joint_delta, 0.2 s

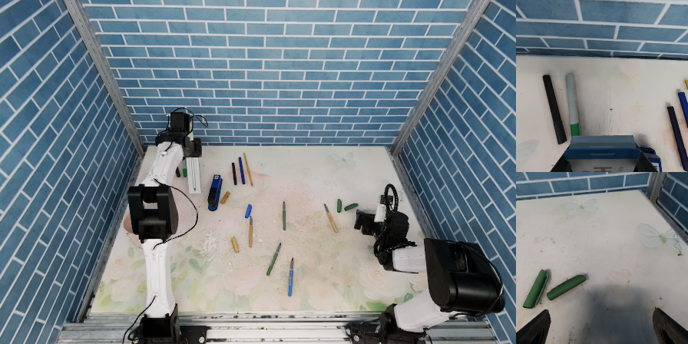R joints -7 90 20 43 0 1, 373 -353 61, 88 -12 -46, -14 -99 -1, 92. L joints 1 135 127 -42 -1 -3, 611 310 141, 63 1 -78, 4 -100 2, 45. Camera -120 73 888, 64 -2 -77, -1 -100 1

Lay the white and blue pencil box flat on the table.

L502603576522485497498
